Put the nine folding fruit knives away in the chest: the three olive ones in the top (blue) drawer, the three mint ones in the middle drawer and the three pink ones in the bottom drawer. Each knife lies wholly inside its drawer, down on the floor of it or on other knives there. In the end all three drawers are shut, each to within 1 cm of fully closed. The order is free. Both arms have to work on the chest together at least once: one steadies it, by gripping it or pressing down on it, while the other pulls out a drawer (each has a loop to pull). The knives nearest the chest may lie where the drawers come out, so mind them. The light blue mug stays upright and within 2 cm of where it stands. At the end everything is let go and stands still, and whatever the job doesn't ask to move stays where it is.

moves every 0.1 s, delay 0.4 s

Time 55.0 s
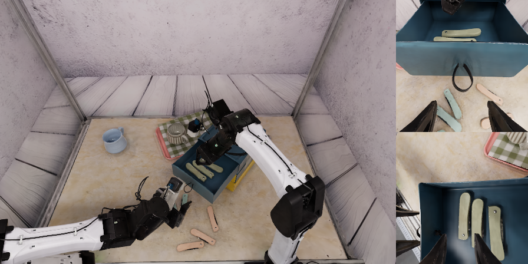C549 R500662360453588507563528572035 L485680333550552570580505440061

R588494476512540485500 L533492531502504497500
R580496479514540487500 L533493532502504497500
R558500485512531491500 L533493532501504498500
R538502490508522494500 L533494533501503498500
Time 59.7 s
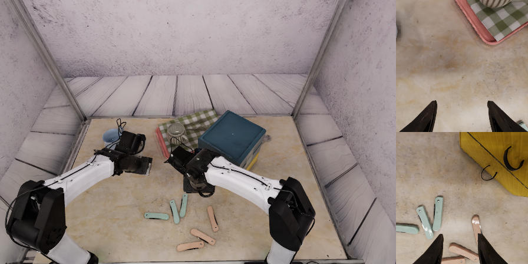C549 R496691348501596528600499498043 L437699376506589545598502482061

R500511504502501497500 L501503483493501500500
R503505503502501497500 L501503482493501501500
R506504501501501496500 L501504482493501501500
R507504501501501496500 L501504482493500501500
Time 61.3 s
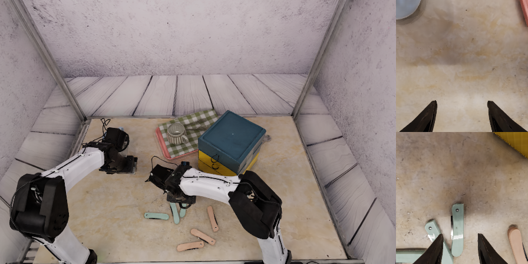C549 R484708349505595531599498490043 L425704374502595530600499495061

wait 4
R494507504501501502500
R490514507502502504500
R490524509502501504500
R491530509502501503500
R497531506
R501529505500501500500
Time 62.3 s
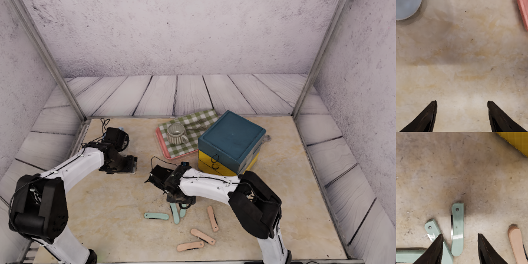C549 R484709349505595531599498490043 L425703374502595531600499495061

R504520504
R504513503500501500500
R504508502
R505506501
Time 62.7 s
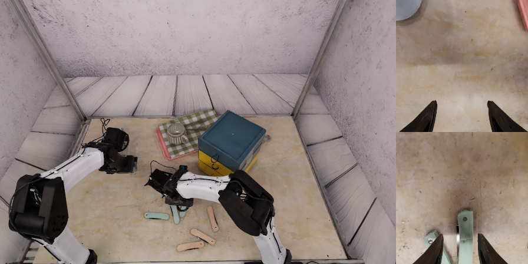C549 R481717350504595531599499489043 L425703374502595531600499495061

R505506501
R506506501
R505505501499500500495
R505505501499500499495
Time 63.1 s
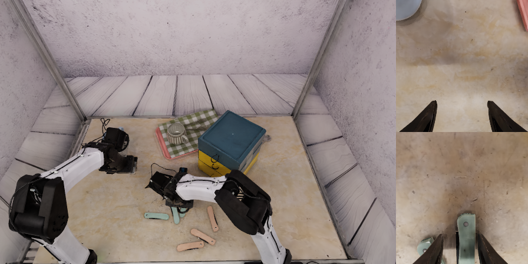C549 R481720350504595531599499489043 L425703374502595531600499495061

R505504501499500499490
R504503500499500499490
R505495496498500498490
R507486492497499496490
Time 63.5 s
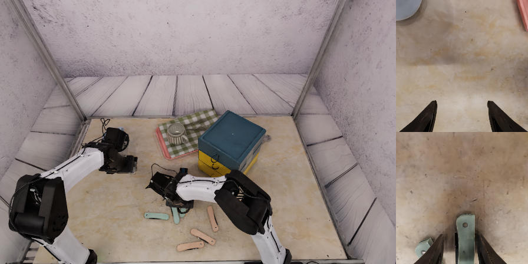C549 R482721350504595531599499489040 L425703374502595531600499495061

R512467487496496495490 L500500501
R516448484495494495490 L500499502501500500500
R525427485494487497490 L510496507507503501495
R529414486494481501495 L519494512512506502495
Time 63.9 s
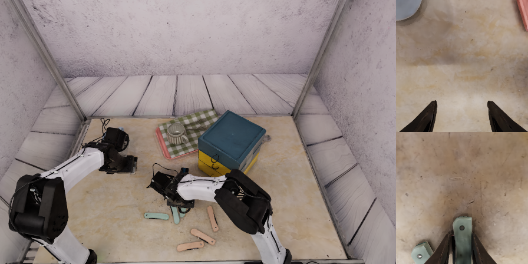C549 R482721350505595531599499488026 L425703374503595531600499495061

R540414485494477503495 L546488514523513502490
R548420484494475503495 L566481517533517501490
R551427483495473504505 L581476512538520498492
R551432481496471504500 L586471511541519495500
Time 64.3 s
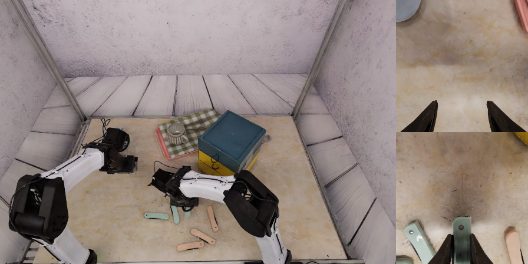C549 R488710347509596527600492495023 L426704374503594533600499493058

R551435482500469505500 L581468508540516491500
R551435482504467506500 L578466506539514488500
R547436485510468506500 L575463503536512485500
R542437486515470506500 L575460501535510482500
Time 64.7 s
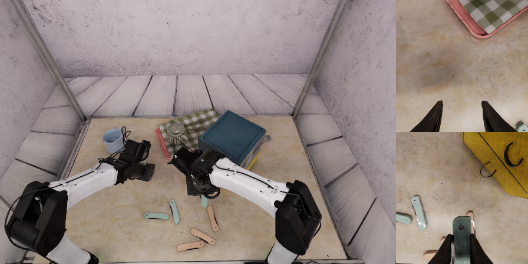C549 R503685345499597526599497513023 L449704372513584552596503471046

R529450489514478505500 L575465497532509480500
R518462493512485505500 L573471491528509480500
R505476496507491504500 L564478488523508482500
R498484498504495505500 L556480487519507484500
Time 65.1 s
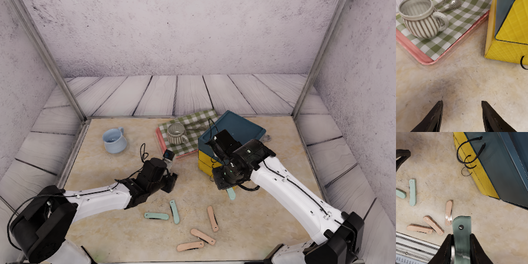C549 R521667343489595529594500535023 L474700367534563570588505453046

R495486498504497505500 L537487496513503490500
R495486498504497505500 L524494503507501495500
R495486498504497505500 L512492510505499497500
R495486498504497505500 L508489511505498497500
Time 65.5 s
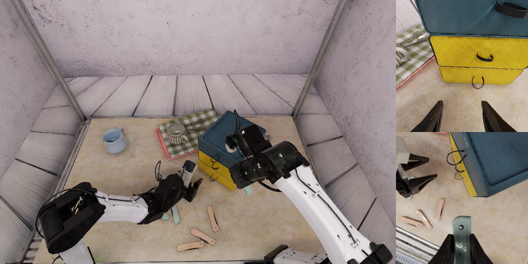C549 R529659342484592537589498545023 L497697360553541575581503441046

R495486498504497505500 L505490510505498497500
R495487498504498505500 L504491510504498498500
R497489499503499504500 L503493510504498498500
R498494500 L503493510504498498500
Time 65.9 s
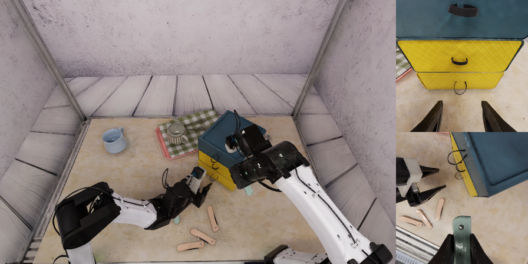C549 R529659342483592536589498545023 L505698357558535574578503437046

R498498501 L503494508503498499500
R499501501 L501496506
R500501502 L499496504
R500502502 L498499502
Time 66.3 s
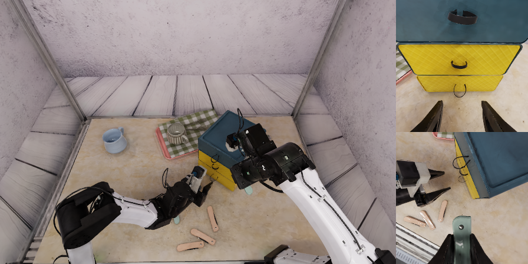C549 R528655341479590539588500547023 L505697357558534574578503438046

R500501502 L498501501
R500501501 L499501501
R499501501
hold
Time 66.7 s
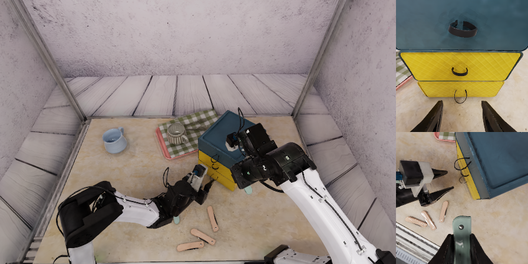C549 R528655341478589539588501547023 L506696359557531576579504439046

hold
hold
hold
hold
L504502506
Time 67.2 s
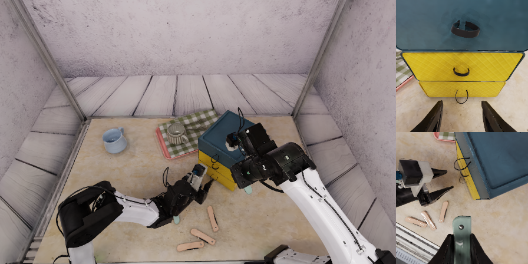C549 R528655341478590539588501547023 L506696359557531576579504439046

L509503512499499501500
L516503520
L519504523
L517505520
L513506516498501502500
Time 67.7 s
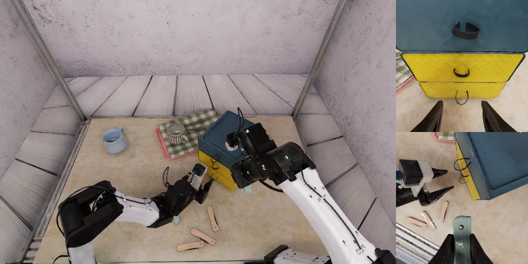C549 R528655341478590539588501547023 L507695360557531576580504439046

L509507509498502502500
L507506504498502502500
L505506501499502502500
L504505499
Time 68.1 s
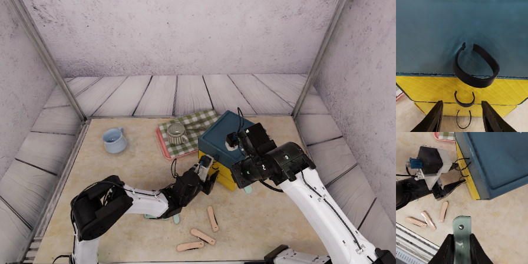C549 R528655341478590539588501547023 L512694369555529578581503442046

L503505498499502501495
L503505498499502501495
L503505499499502501490
L502504499499501501490
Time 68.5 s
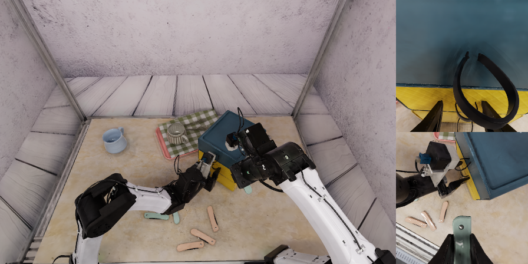C549 R528655341478590539588501547023 L513694371555530578581503442046

L501503499499501501490
L500503500500500501490
L500502500500500501490
L499502500500500500490
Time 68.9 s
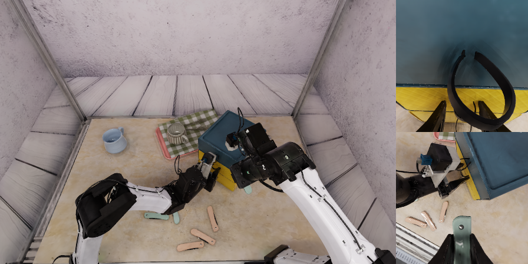C549 R528655341478590539588501547023 L514695371556531577580503440036

L500501500500500500495
L499502500500500500495
L500502500500500500495
L499501500500500500505
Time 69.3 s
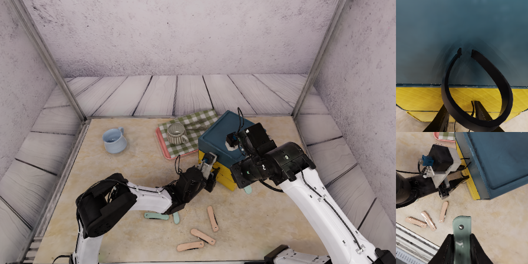C549 R528655341478590539588501547023 L515695370556531577580503440029

L497500498
L495499495501499499500
L487498486
L480497477
L471498466
L465498461500498500500
L462498459499497500500
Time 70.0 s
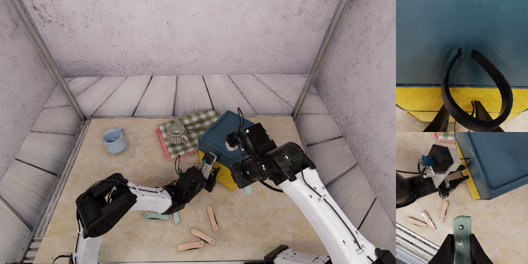C549 R528655341478590539588501547023 L514695370557531577580503440029

L462498458499497501500
L463499459499497501500
L463499459499497501500
L467499463500497501500
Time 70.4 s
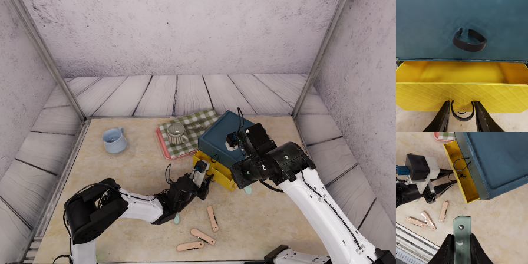C549 R528655341478590539588501547023 L507695361557529577580503440029

L470500466
R501500501 L478500474500498500500
R501500501501499499500 L483500481
R496501505504494497500 L489499488
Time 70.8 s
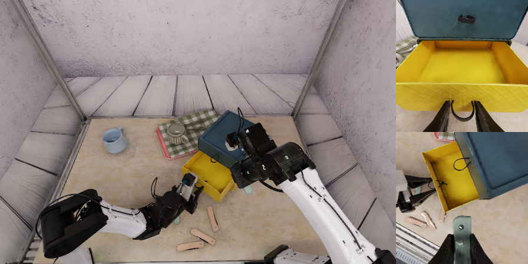C549 R528655341478590539588501547023 L497695349557531577580503440029

R491502509507490494500 L492499491500500501500
R480508516513480487500 L493499493
R470516522518472481500 L493499493
R457526527521468477500 L493499493500499501517
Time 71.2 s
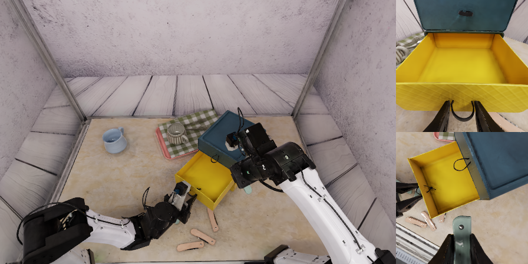C549 R528655341478589539588501547023 L492695342556531577580503440029

R448531533524467476500 L492500493500499501517
R447532530520472481500 L488501488500499502511
R451530525516477485500 L485502485500500502500
R469523518511486491500 L476511479499504510500
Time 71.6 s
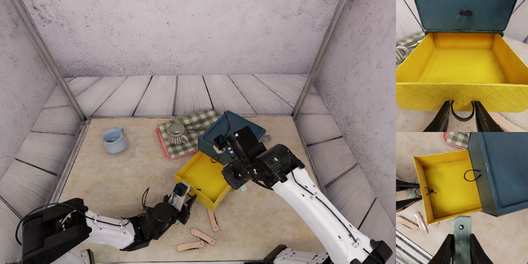C549 R520658344479587544576486563023 L491695341556531577580504440031

R483518511506492495500 L469520476499508518500
R496511505503497497500 L462532477497515530495
R500507502501499497500 L459543478495522540495
R502505500 L463542484494525543500
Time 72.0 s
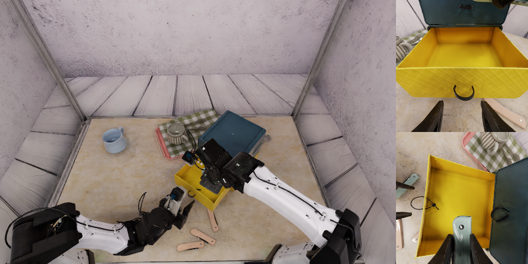C549 R504671349481585549550465579023 L487696337555533577580506440045

R502506500 L465539488493526543500
R502505500 L472531487490528541500
R502505500 L480518487489530536500
R502505500 L484505486486531530500
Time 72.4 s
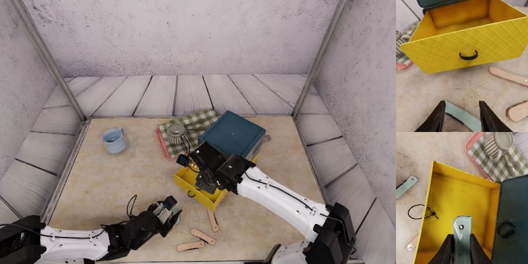C549 R501674350481584551546462580023 L475701332553547571568525432040

R502505500 L482503483482532527500
R502505499 L478502480477531524500
R501504499 L476502477473531521500
R500503499 L475501476470528516500
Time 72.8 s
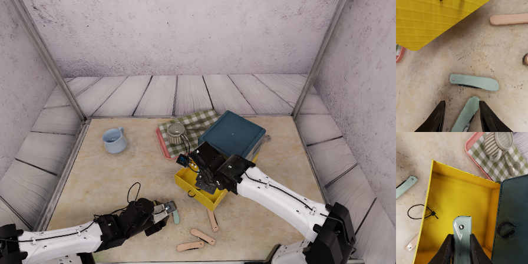C549 R502674351481584551546462580023 L465709331543571555538541417040

L476497476468526511500
L483496483472520505500
L490496490476514501500
L497504493484508499500
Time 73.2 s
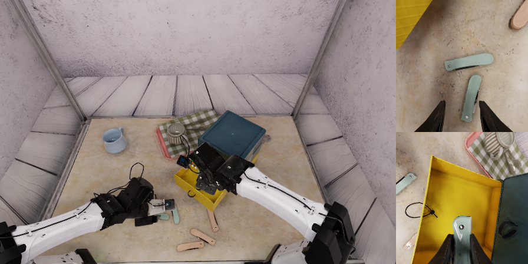C549 R502675350483584551545461580023 L458707331535588532508531405040

L502510497490503498500
L505508496494501497500
L505504497495499496500
L505501497496499496500
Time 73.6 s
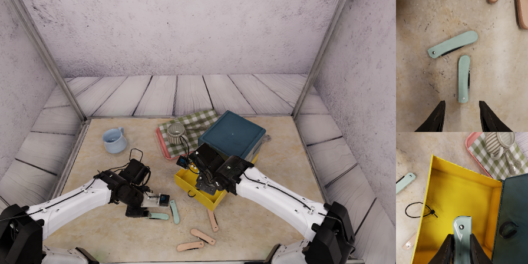C549 R502675350483584551545460580023 L452706331529596506491509401040

L504502496495499496500
L503502495495499497500
L503502495495499497500
L502502495495499498500
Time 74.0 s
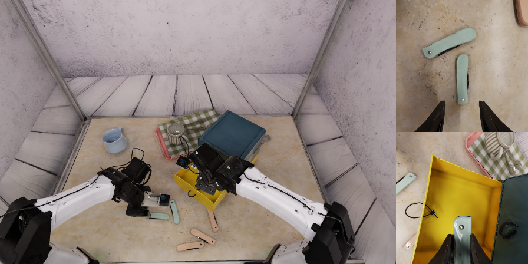C549 R502675350483584551545460580023 L452708332529596502489506401040

L501502496496500499500
L500501497
hold
hold
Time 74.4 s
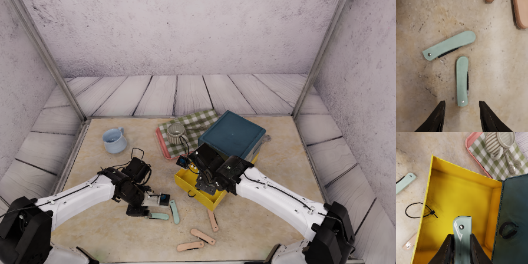C549 R502675350483584551545460580023 L452708331530595501489504401040

hold
hold
hold
hold
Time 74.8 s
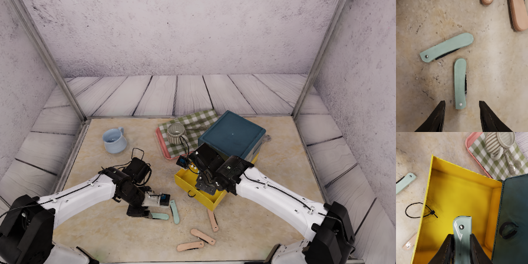C549 R502675350483584551545460580023 L453708331532595499489502401040

hold
L500499502
R497504508502499502500 L505507508503499498500
R494508517503498503500 L509515513505499497500
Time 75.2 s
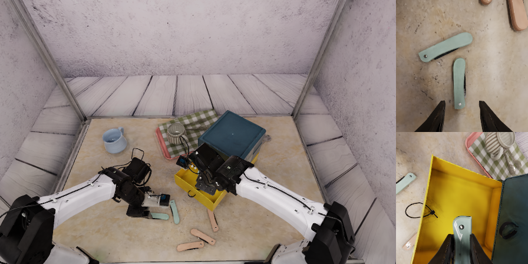C549 R502675350483584551545460580023 L453708331531595498489502401040

R494520526504498504500 L510526512505499498500
R494527533504499504500 L510534508504499498500
R496533531503499503500 L507532502502499499500
R495532528502499503500 L506528500501499500500
R496526522502499503500 L505518499
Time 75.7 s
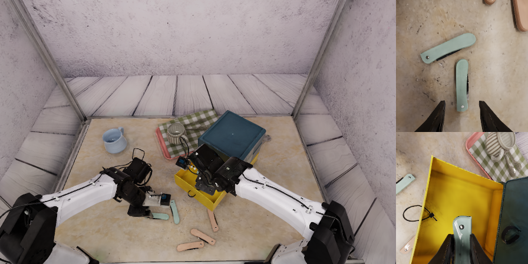C549 R501677352482584552544460580023 L454711332532595499489503401040

R498522517501499503500 L504513498501500500500
R499514512 L502508497
R500509508500500502500 L501506496
R499504505 L501505495
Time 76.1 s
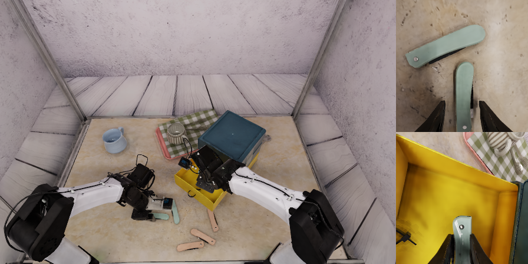C549 R502690360484584552544459580023 L454720332532595499490502400040

R499502503 L501505495
R501502501499500501514 L501505495499500501495
R502503500498500500513 L500505495499500501495
R505496493496501499509 L500505495499500501490
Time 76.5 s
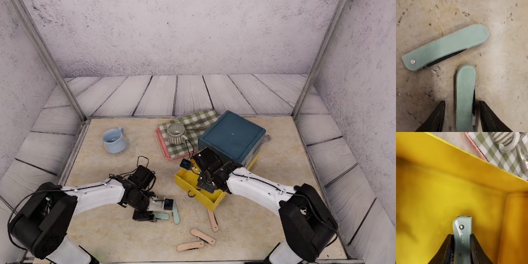C549 R503696363484584552545459580023 L455722332532595500491503400040

R507489486495501498500 L500505495499500501490
R508470473494501497500 L499504495499501502490
R507449465495502499500 L498504495498501502490
R499436457498500504500 L496504494498500502490
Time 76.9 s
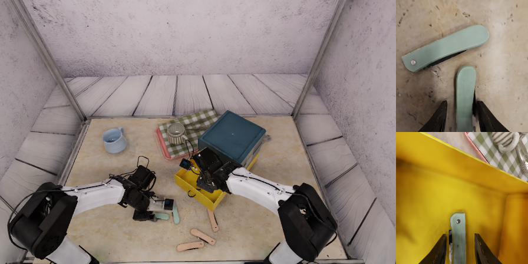C549 R503696363484584552545459580036 L455722333533594500491503400034

R496438452498499508500 L495504493497500503490
R494462441494496509500 L491496489495500504495
R490480433490494510500 L488488486493501505495
R484504426484490508500 L486468486491501505495
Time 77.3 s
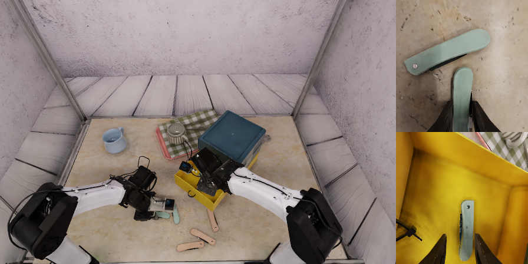C549 R503690355485587548542462582036 L456722333533594501491505401023

R480523421479488505500 L487449490491500505505
R476542423476489501500 L502432509495501501500
R471550427476491499500 L513425522
R466553437477497500500 L521429524501507498500
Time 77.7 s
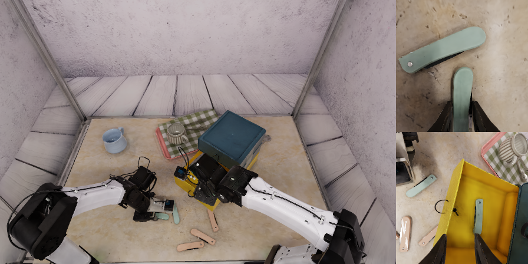C549 R498676338472585545539467586036 L454721330531595497491500400023

R460552446479501502500 L524436519503513499500
R467539463485504502500 L531441512507521501500
R475526477490504502500 L537441508513528502500
R487510490494504502500 L542447512517529502500
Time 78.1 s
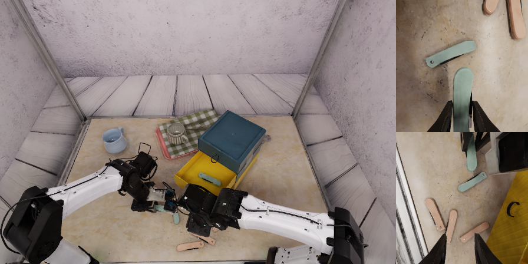C549 R490688314468592523524485596036 L457703335529595495490497401023

R496504495496502501500 L542454517518527503500
R501501497497501500500 L542467524518523505500
R502501497 L542476529519520506500
R502501497 L540485528518516506500
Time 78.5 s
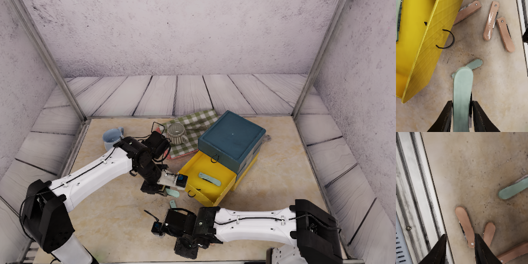C549 R482702302471595510523497597036 L470685341530595497470507405023

R502501497 L537490527517512505500
R502501497 L526495520512508502500
R502501497 L516498515508505500500
R502501498 L505496511506502499500
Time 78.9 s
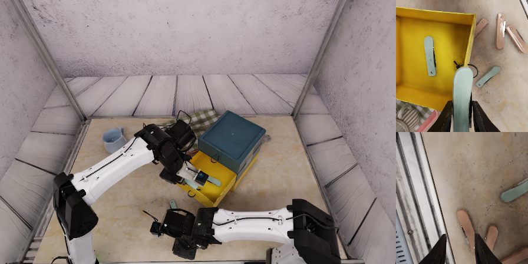C549 R481703302470595509523498597036 L487676347527596506447520417023

R502501498 L503491511506501498500
R503501499 L503489510505501497500
R503501500 L503489509505501498500
R502501500 L503490509505501498500
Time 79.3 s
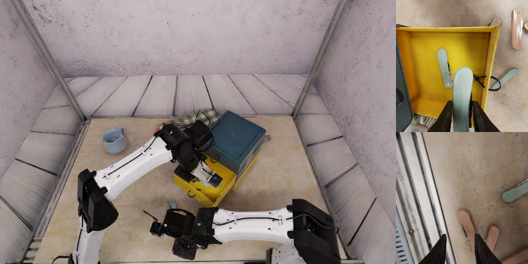C549 R481703302469595508523499597036 L496679350524596511439524424023

L503489509505501498500
L502491507504501498500
L502493506503500498500
L500497504
